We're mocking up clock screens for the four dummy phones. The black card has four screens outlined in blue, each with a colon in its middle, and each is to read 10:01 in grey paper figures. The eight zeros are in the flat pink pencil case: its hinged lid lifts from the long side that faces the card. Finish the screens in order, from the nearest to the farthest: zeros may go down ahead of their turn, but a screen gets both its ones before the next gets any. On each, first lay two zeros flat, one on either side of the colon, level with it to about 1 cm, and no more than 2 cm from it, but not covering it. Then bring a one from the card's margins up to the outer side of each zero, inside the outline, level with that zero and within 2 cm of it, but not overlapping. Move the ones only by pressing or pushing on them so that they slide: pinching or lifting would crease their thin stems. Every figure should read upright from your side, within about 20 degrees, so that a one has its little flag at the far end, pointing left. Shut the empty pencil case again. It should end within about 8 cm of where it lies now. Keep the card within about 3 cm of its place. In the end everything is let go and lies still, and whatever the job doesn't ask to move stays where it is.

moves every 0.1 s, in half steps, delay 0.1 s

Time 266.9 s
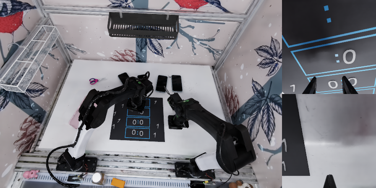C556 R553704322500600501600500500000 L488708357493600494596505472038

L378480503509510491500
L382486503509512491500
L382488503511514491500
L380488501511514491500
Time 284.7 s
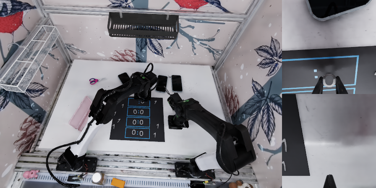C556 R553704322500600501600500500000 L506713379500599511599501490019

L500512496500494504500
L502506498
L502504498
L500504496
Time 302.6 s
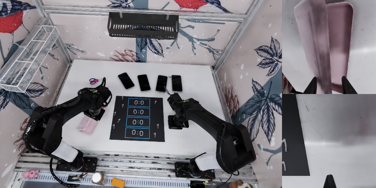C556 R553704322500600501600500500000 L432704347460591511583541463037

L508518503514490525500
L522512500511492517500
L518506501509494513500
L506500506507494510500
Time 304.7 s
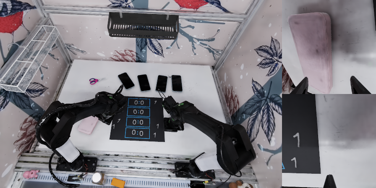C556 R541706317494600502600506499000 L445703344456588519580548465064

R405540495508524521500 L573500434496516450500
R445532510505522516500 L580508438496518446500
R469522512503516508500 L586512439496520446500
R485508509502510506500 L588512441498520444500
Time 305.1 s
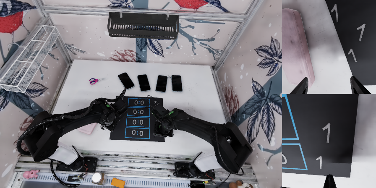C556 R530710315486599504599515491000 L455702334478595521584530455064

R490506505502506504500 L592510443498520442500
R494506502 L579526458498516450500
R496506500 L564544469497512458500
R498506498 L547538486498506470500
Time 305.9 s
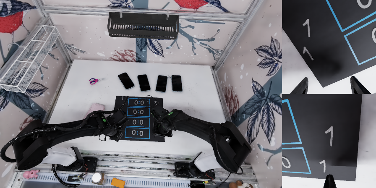C556 R529711316485599506598516488000 L467708325505597522584508446064

L512504497499502490500
L510504497497502492500
L506502498
L504498500
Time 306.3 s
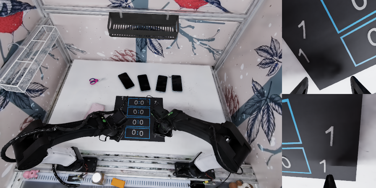C556 R529711316485599506598516488000 L468709325508597521584504446064

hold
hold
hold
hold
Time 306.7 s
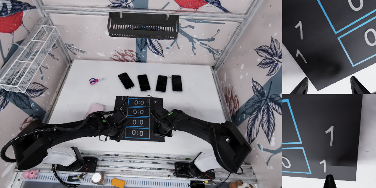C556 R529711316485599506598516488000 L469709325509597520584503446064

hold
R496510500 L496514502
R490518503 L492528505
R488524503 L494534504
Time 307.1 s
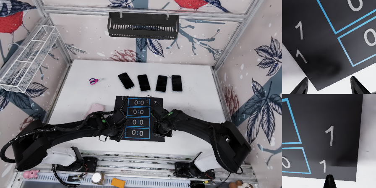C556 R528712315485599505598515489000 L468710325510597521584503445064

R486522505 L498534506
R486516507 L502526504
R486510507 L502522502
R490506507 L498518498
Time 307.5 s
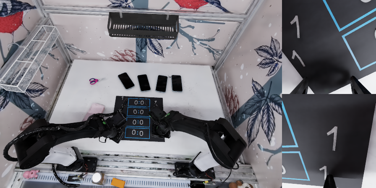C556 R527715315485599504598515489000 L468714324509597521584504445064

R494502504 L496516496498498502500
R498500504 L494518494
L496518494496498504500
L496516494496500504500
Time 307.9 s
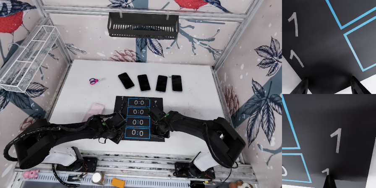C556 R526716316485599505598516489000 L467715324509597521584504445064

L496516494496498504500
L494516494
L494516494496498504500
L494516494496498504500
L494516494496498504500
L494516494496498504500
L494516494496498504500
R500506500 L494516494496498504500
R500514500 L494516494496498504500
R488518503500496500500 L494516494496498504500
R476516506500494498500 L494516494496498504500
R467514509500492498500 L494516494496498504500
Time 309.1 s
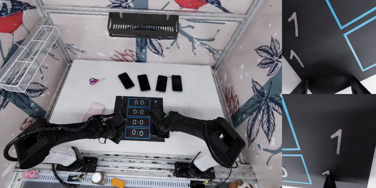C556 R526716316485599505598515489000 L467715324509597521584504445064

R455512511502490500500 L494516494496498504500
R445508514502490506500 L494516494496498504500
R435504517503488510500 L494516494496498504500
R439502517503490514500 L494516494496498504500
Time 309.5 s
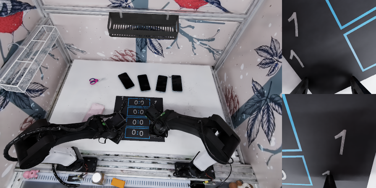C556 R524716316491600504599509492000 L467715324509597521584504445064

R439502515503492514500 L494516494496498504500
R443500514503492514500 L494516494496498504500
R441500514503492514500 L494516494496498504500
R449500514503494514500 L494516494496498504500
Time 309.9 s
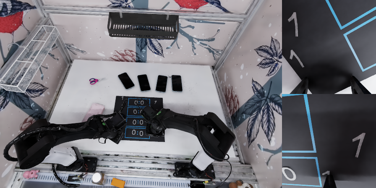C556 R521716317491599504599510495000 L467715324509597521584504445064

R451500514503494514500 L494516494496498504500
R451500514503494512500 L494516494496498504500
R447500514503492512500 L494516494496498504500
R449500512503494512500 L494516494496498504500
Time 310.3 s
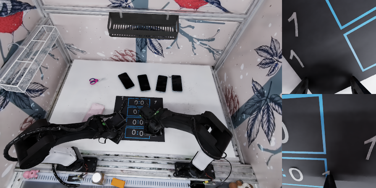C556 R518716318490599504599510496000 L467715324509597521584504445064

R459500511503494512500 L494516494496498504500
R465500509503496512500 L494516494496498504500
R467502509503496510500 L494516494496498504500
R469502508503496510500 L494516494496498504500
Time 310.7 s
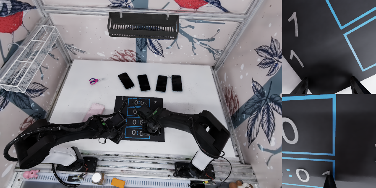C556 R516716318489599504599511497000 L467715324509597521584504445064

R500500500500500500500 L494516494496498504500
L494516496496498504500
L494516494496498504500
L494516494496498504500
L494516494496498504500
L494516494496498504500
L494516494496498504500
L494516494496498504500
L494516494496498504500
L494516494496498504500
L494516494496498504500
L494516494496498504500
R488500499 L494516494496498504500
R482500499500498504500 L494516494496498504500
R476502500 L494516494496498504500
R476502502 L494516494496498504500
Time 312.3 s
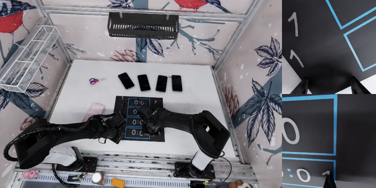C556 R516716318489599504599511497000 L467715324509597521584504445064

R470504502500498506500 L494516494496498504500
R466504503501496508500 L494516494496498504500
R462504503501496508500 L494516494496498504500
R460504503501496510500 L494516494496498504500
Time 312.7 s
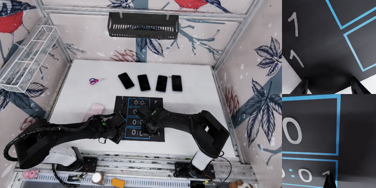C556 R515716318489599505599511497000 L467715324509597521584504445064

R462504503501496510500 L494516494496498504500
R468504502501496510500 L494516494496498504500
R468504502501496510500 L494516494496498504500
R470506502501496508500 L494516494496498504500
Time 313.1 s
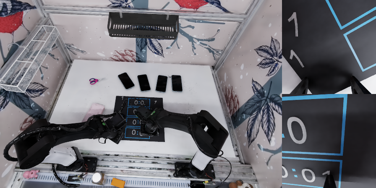C556 R514716318488599505599512497000 L467715324509597521584504445064

R500500500500500500500 L494516494496498504500
L494516494496498504500
L494516494496498504500
L494516494496498504500
L494516494496498504500
L494516494496498504500
L494516494496498504500
L494516494496498504500
L494516494496498504500
L494516494496498504500
L494516494496498504500
L494516494496498504500
R502460498 L496468498496498504500
R504420500 L500420500496498504500
R512420499504490500540 L498422530486500503460
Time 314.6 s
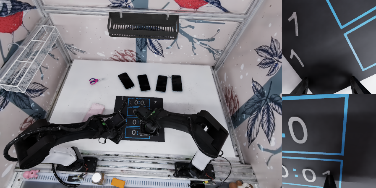C556 R514715318489599504599511497000 L466713324508598519584504445064

R518434499512482501540 L495442561476502500460
R535462487516468497540 L472486586458504507460
R551482484519460491525 L467510595444512508476
R555486486523454488517 L491526573452518504489
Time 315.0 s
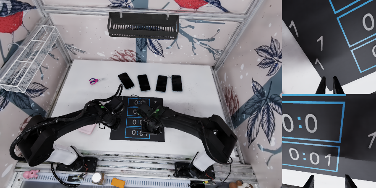C556 R518708317487599508599512507059 L464706340507600507587498450000

R552484492527450488505 L514536547466518497500
R546484497529448490500 L516530505478518498500
R544488499529446490500 L511516489484512497500
R534508501527454492500 L508500493492508499500
